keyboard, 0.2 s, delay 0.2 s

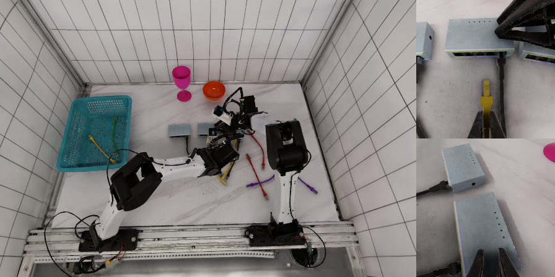R 50 878 540, -78 60 19, 25 1 97, 15. L 23 874 421, -2 72 69, 100 3 0, 6. Camera 915, 1 88 48, 100 -1 0

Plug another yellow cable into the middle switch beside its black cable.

L> x6
